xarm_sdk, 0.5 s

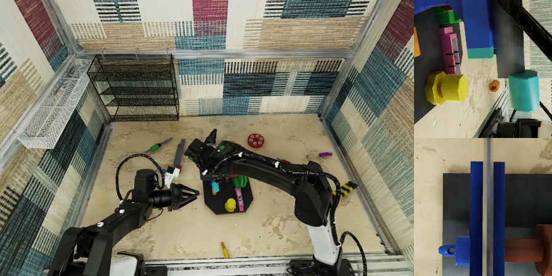R 320 37 139, 47 0 -88, 5 -100 3, 5. L 229 110 131, 21 -93 -29, -8 -31 95, 33. Camera -147 70 872, 65 -2 -76, -4 -100 -1
right.set_servo_cartesian([320.1, 36.7, 139.4, 177.9, -27.8, 4.0])
right.set_gripper_position(45)
left.set_servo_cartesian([229.1, 110.5, 130.7, 106.7, -7.8, 10.4])
left.set_gripper_position(301)

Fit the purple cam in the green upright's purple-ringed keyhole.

right.set_servo_cartesian([322.6, 34.0, 141.7, 178.0, -28.1, 3.1])
right.set_gripper_position(470)
left.set_servo_cartesian([228.9, 110.4, 130.7, 106.7, -7.8, 10.3])
left.set_gripper_position(305)
